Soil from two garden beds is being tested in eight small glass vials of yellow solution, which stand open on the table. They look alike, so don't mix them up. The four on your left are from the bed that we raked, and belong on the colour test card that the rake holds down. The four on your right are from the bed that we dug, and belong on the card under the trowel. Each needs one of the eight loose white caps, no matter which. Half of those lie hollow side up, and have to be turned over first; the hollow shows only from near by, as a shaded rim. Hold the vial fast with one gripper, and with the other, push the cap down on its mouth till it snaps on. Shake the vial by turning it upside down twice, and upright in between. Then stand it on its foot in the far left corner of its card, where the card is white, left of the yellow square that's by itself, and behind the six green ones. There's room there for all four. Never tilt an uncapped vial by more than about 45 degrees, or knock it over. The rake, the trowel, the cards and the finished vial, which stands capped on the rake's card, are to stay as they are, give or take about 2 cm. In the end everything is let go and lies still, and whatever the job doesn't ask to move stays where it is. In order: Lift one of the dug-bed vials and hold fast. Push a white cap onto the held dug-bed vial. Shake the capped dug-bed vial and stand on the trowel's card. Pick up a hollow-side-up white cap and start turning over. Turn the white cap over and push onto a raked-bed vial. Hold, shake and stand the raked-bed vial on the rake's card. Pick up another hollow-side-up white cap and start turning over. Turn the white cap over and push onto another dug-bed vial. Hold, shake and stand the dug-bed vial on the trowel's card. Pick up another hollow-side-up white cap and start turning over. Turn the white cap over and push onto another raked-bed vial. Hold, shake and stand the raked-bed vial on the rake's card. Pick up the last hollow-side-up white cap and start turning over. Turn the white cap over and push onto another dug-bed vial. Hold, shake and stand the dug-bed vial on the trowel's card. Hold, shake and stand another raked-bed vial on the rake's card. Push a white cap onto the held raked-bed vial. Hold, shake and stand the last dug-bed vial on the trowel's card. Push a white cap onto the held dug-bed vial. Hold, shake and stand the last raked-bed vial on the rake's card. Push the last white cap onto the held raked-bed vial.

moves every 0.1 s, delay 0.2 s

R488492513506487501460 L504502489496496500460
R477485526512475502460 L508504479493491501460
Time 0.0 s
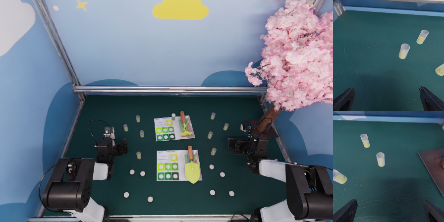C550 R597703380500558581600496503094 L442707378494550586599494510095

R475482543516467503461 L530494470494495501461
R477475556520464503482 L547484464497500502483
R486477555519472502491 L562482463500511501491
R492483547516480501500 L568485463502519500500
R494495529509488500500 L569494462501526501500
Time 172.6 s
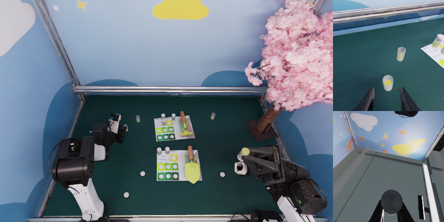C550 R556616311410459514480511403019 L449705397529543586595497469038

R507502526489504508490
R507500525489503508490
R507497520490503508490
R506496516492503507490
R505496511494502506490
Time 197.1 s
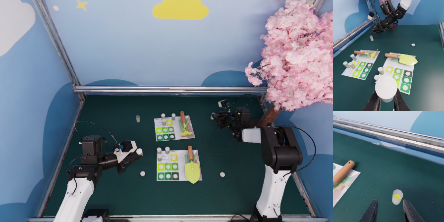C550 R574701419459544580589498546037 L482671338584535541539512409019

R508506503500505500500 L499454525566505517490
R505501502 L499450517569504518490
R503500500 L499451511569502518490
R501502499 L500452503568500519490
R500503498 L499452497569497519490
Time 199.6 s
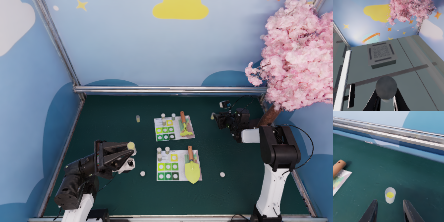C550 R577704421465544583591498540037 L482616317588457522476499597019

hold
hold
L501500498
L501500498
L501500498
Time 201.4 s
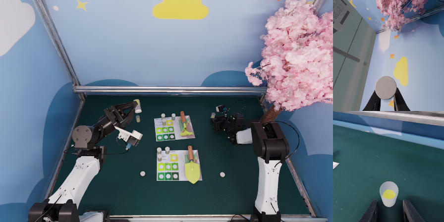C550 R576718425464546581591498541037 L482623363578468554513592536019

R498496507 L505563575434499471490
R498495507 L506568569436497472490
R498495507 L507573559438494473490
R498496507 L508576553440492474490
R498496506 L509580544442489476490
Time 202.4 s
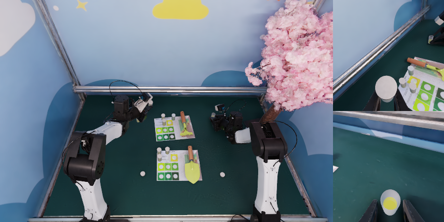C550 R575717427464544582591498541037 L488681412562534570569518430019

L512544515495499494490
L512530516503501496490
L512514518508502496490
L512506518510502496490
L511500517510503496490
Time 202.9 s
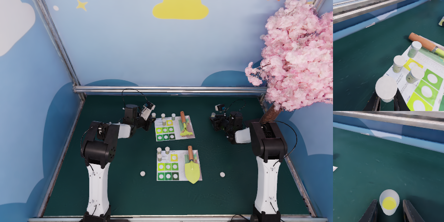C550 R575717427464544582591498541037 L491711416559550563575494434019

L510499515510503497490
L509497513509503497490
L508496511509503497490
L507495509508503497490
L506497507507503497490
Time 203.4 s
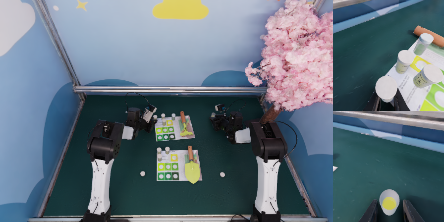C550 R575717427464544582591498541037 L492718418559549564575495434019

L506497506506503498490
L505497505505503498490
L505497504504503498490
L505497503504503498490
L505497504504503498490
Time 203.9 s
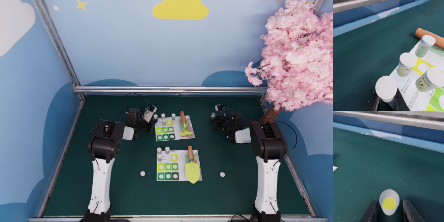C550 R575717427464544582591498541037 L493718419560546566575496434019

L505497503504503498490
L505497503504503498490
L504497500503503499490
L504497500502503499490
L503497500
L502497500
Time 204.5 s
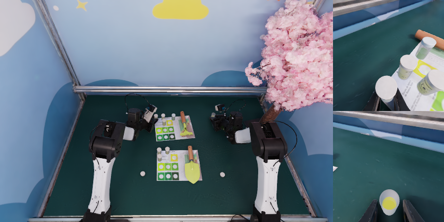C550 R575717427464544582591498541037 L493718420561544566575497434019

L501497500
L500497500
L500498501
L499498501
L499498501
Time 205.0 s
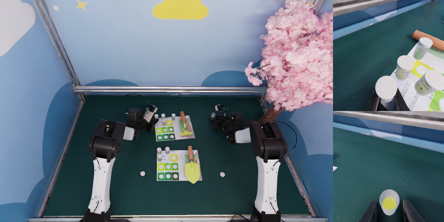C550 R575717427464544582591498541037 L494718420562543565573496432019

L499498501
L499498501
L499498501
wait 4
R499501500500500500472 L500499501500500500516
R499500500500500500472 L500498501500500500516
R499500500500500500484 L499498499500500500513
R499500500500500500491 L498499498
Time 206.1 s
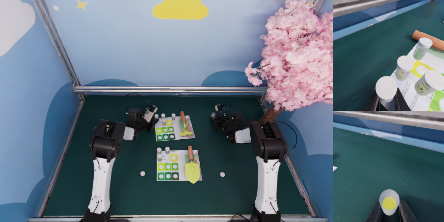C550 R575717427464544582591498541022 L494717420562543565573497432027

R499500500500500500491 L494498492
R499500500500500500491 L491495487
L487492480
L482485479499500500500
L483469483500498500500
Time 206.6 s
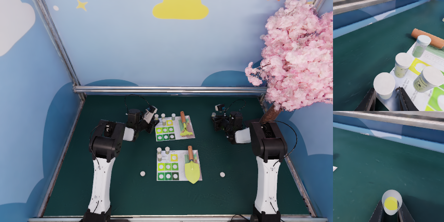C550 R575717427464544582591498541019 L493719418563544565573497432034

L486459488501497500500
L508456476502495499500
L526461464501493499500
L544478450498492499500
L556487446498493499500
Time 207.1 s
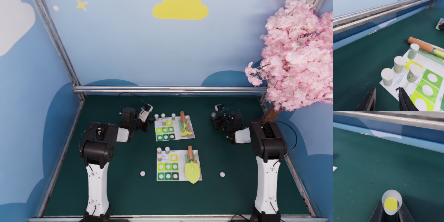C550 R575717427464544583591497541019 L490706412561541568575498434034

L554494446497492500500
L548497449497489500500
L545497451497488501500
L545497451498488501500
L544498451498488501500
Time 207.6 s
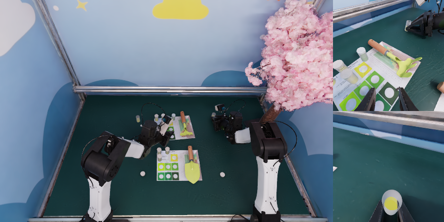C550 R575717427464544583591497541019 L516704388561545565574497433034

L543499450497488501500
L542501450497488502500
L543502451497489502500
L546502454498490501500
L548507455499490501500
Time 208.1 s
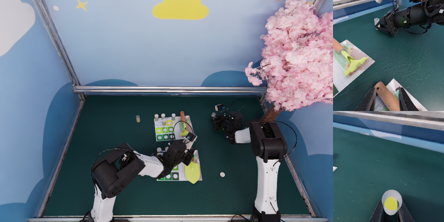C550 R575717427464544583591498541019 L542704364560547565574497433034

L546521455498492503500
L543531455497493505500
L535530465498495505500
L528525475499496504500
L514523490500496504500
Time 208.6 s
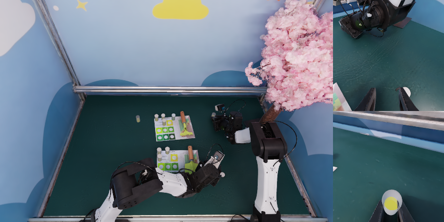C550 R575717427464544583591498541019 L569704342563545563573494432034

L504524501500495504500
L495521507500495504500
L493516506500495504500
L493509506500495502500
L494506506500495502500
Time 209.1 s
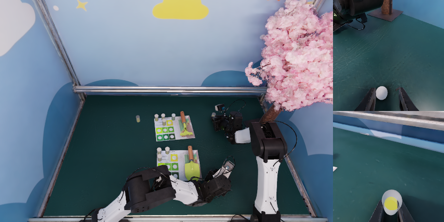C550 R575717427464544583591498541019 L577711336563547562572495431034

L493506506500495502500
L493506505500495502500
L493508505500496503500
L494508503500497503500
L495506502
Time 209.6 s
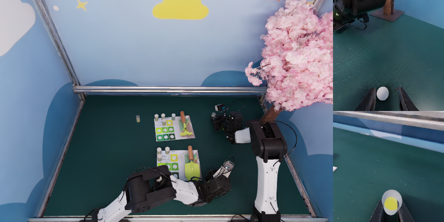C550 R575717427464544583591498541019 L577711337562546564573495432034

L497503501
hold
hold
hold
hold
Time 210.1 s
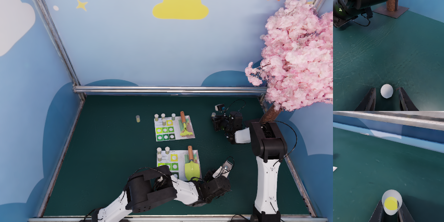C550 R575717427464544583591498541019 L575713337559548565575497434034

hold
R494492495498495500490 L503504501500501498505
R489485489496491499490 L505509503501501497505
R474475464497475500490 L506514504500501498500
R461465439499460500490 L506516503
R457464419501451501490 L506510502
R459466412502448502490 L507504501500502497500
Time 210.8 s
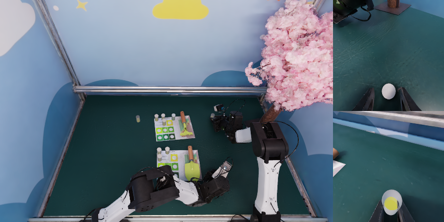C550 R571717422456547577587499550019 L575717338558549565576498435038

R462472409501448503490 L507499500500502497500
R466478405499450504490 L506499499500502498500
R469478410499454504490 L505499498
R471476415499458505490 L505500498
R477476434500467504490 L504500498
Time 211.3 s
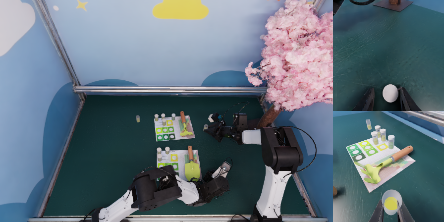C550 R556708395422547541546499589019 L575719339558548566576497435038

R479474450501473504490 L504500497
R484473469503482504490 L504500498
R489473481503488504490 L504499498
R494476487502493504490 L503499499
R496477490502495505490 L502500499
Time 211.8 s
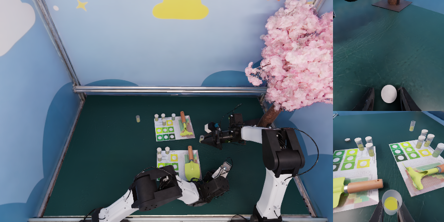C550 R549705378413548512514499599019 L576719339559548565575497434038

R497479490501496505490
R497479491501497505490
R498479492500497505490
R498479492500497505490
R498482493501498504490
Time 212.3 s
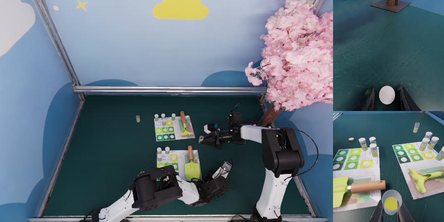C550 R548704377413548510510498599019 L576719339560548565575496434038

R499488496500499503490
R500495497
R500502498
R501503499
R501503500
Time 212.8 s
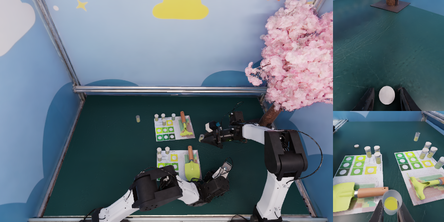C550 R547699375410544509508497600019 L577719339560548565575496434038

R501503501
R501503501
R501503500
R501503500
R500503500
R500503500
R500503500
R501503501
R501503500
R500503500
R500503500
R500503500
R500503500
R500503500 L499500500500500500471
R501503500 L499500500500500500471
R501503500 L499500500500500500484
R500503499 L499500499500500500489
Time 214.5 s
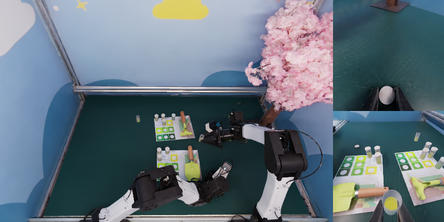C550 R547698375410544509508497600019 L577719339560548565575496434024

R500502499 L499500499500500500489
L499500500500500500489
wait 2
L501489496500505501490
L503478492500509502490
L487463498500520501490
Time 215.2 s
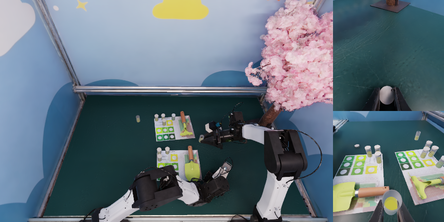C550 R547699375411544508508498600019 L577719339560548564575496434022

L471448505501529499490
L451445517501532498490
L446446523501534496490
R500499504501501500490 L443457517500535497490
R500498508501502500490 L440467509498537499490
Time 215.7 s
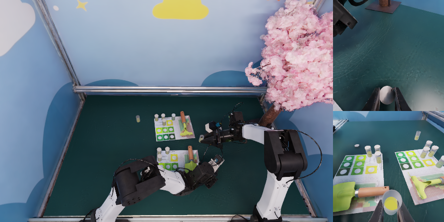C550 R547699375411544508508498600019 L563710344570551550560498420022

R486498514502504500490 L437472503497538500490
R472497520503506501490 L435474501495537500490
R447499517503505501490 L433473499494536499490
R429500513502503502490 L434470499493535498490
R434500508501501501490 L447459516498529495490
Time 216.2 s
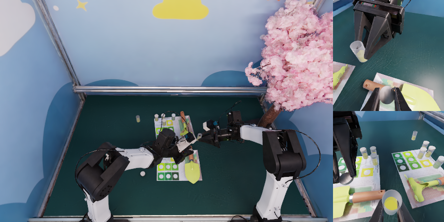C550 R543700377411544511511498599019 L534698359581552527533496406022

R446499506501501501490 L457453531501524493490
R465495507502501501490 L489472528503514494490
R475490510505500501490 L514498518501506496490
R484488511506500502490 L523519492495505498490
R491488511506500502490 L521521486494505499490
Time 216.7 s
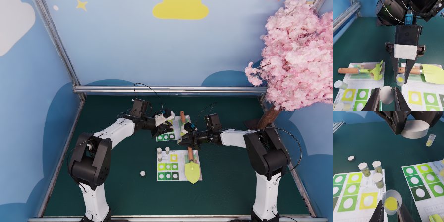C550 R520703374411546506508503600019 L515684378586548515515503401022

R493491508505500502490 L509513490495503499490
R495491509505500501490 L502507493496501499490
R495491509505500501490 L500503495497501499490
R494491508506500502490 L500502495496501499490
R495493506505500501490 L500502495496501499490
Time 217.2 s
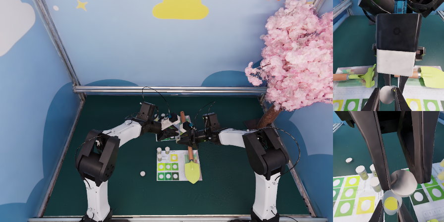C550 R519702376411545507508502600019 L521689376587548509510501401022

R497496503503500501490 L500502495496501499490
R499497502 L500502495496501499490
R500498502 L500502495497501499490
R500498501 L500502495497501499490
L500502495
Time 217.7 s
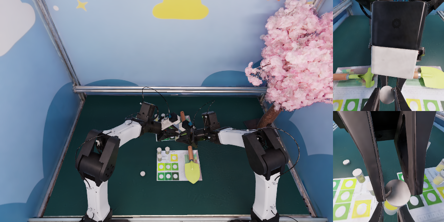C550 R518701377411544508508498600019 L521689376587548509511500401022

L500500497
hold
hold
hold
hold
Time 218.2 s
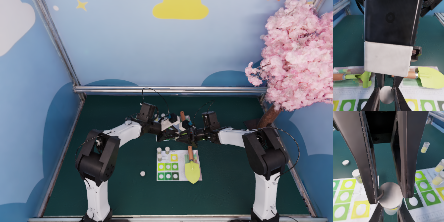C550 R518700377411544509508497600019 L521690375588548507510497401022

hold
L500502502
L501504503
R499500498500499500490 L501507504
R499500497499498500490 L501509505502499500490
R498498497500498501490 L501508505
R498495498 L499509504501499501490
R498493500502498502490 L498510502499498502490
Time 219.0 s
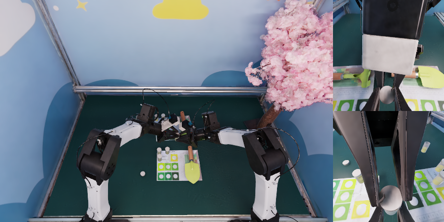C550 R518701377411544508508498600019 L521691375588548507509497400022

R499492502503499502490 L497511501498498503490
R500491504503499502490 L495512500497497504490
R501490506504500502490 L493515500496497504490
R500484507506499504490 L492520498495497506490
R497479506507498505490 L491526497493496507490
R495473507509497507490 L489532495491495509490
R494466507511496508490 L487538493490495511490
R494467507511496508490 L487536494490495511490
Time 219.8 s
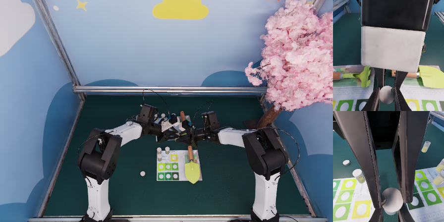C550 R517701377411544508508498600019 L521693375588548507510496401022

R495467508511496508490 L487535494490495510490
R497479506507498505490 L491523497494497507490
R500492504504500502490 L495510500498498503490
R500491504504500502490 L495511500497498504490
R500491504504499502490 L494512500497497504490
R500491504504499502490 L494512500497497504490
R500491504504499502490 L494512500497498504490
R500491504504500502490 L494512500497498504490
R500491504504500502490 L495512500497498504490
R500491504503500502490 L495511500497497504490
R500491504503500502490 L495511500497498504490
R499491504503500502490 L495511500497498504490
R500491504503499502490 L495511500497498503490
R500491504503499502490 L496510500498498503490
R503505500499500498490 L499497500501501499518
R506519496495501495490 L502484500505503496518
R526511494502500496490 L493476495505505496514
R545507487506498497490 L488460492508508493500
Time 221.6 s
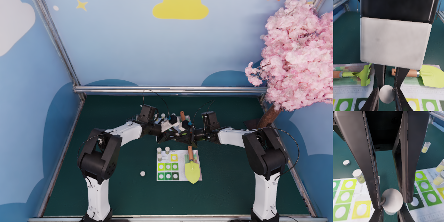C550 R518700378411544509508497600019 L520694375587549507511494401031

R548475489527497499490 L476454491509508492500
R541442493547496502490 L467447492511507491500
R528418489562494503490 L470446495510505492500
R520409485570493502490 L477452496508503494500
R521416477570496499490 L493458499509504494500
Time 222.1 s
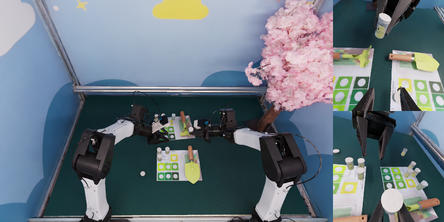C550 R535686381411536527512462592019 L508694373585553505513489401038

R523423472570499497490 L505458504512504493500
R525429463569502495490 L511457506514505492500
R524432458570505494490 L512457508515504492500
R523439449569507492490 L512457508515504492500
R522444443569509492490 L512457508515504492500
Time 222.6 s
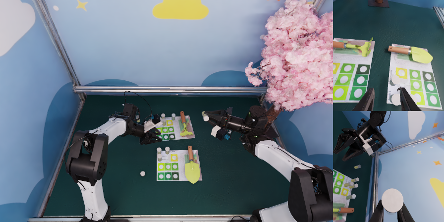C550 R544647370409499542510402518019 L501693372584555504515485402038

R520453436568512491490 L512457508515504491500
R518460433568513491490 L512457508515504491500
R514472430566515491490 L512461507514504492500
R512480430565516492490 L510472505511504494500
R510491432561517493490 L506487502505503496500
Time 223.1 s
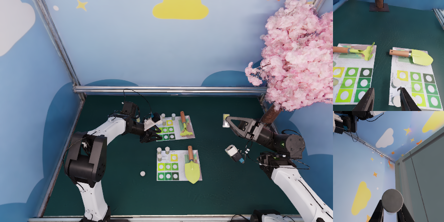C550 R553621342411468533497431427019 L502688373585552507514490401038

R509496435558517494490
R507503466532512498490 L500503505501499500500
R505507495508506502490 L500502510502497500500
R505518538467498509490 L489502527504486499500
R507528565437494515490 L477504542505475498500
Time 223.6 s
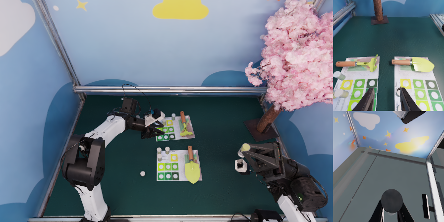C550 R556614313411457516478508403019 L504681374588547508510499401038

R507538579418492519490 L454512557504460496500
R508546583409492521490 L433514569504448495500
R507554578407494523490 L422517573504442495500
R507559572406496524490 L418517572504440495500
R506567564406498525490 L422521565503443495500
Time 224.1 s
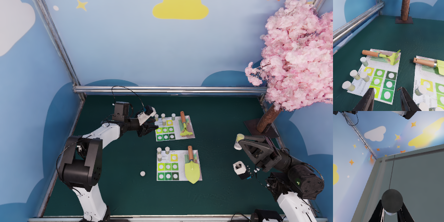C550 R557621325412464532488453413019 L493686388582543538542500409038

R504574556406500525490 L424531560501446495500
R503581545405502524490 L438540547498457497500
R501586535405504523490 L451543535496466498500
R501589522405506521490 L470538521496479500500
R500592512405508520490 L483534513496488501500
